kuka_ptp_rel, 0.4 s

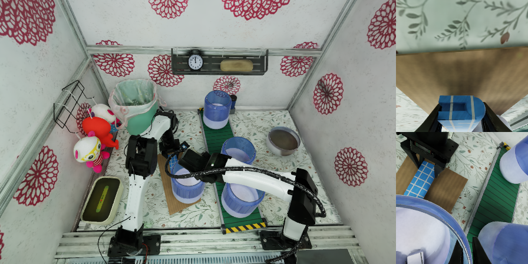R joints 62 107 90 -50 33 13, 284 42 186, 67 7 -74, 52 -76 39, 10. L joints -14 140 119 -83 10 -24, 392 174 43, -28 -11 -95, 19 -98 6, 44. Camera -113 80 888, 62 -4 -78, -4 -100 2

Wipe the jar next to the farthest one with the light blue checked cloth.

R: PTP_REL {A1 -0.11, A2 -0.24, A3 -0.01, A4 -1.29, A5 -0.35, A6 -0.06}
R: GRIP(0.0)
L: PTP_REL {A1 0.24, A2 1.22, A3 0.27, A4 0.32, A5 0.13, A6 0.45}
L: GRIP(0.0)
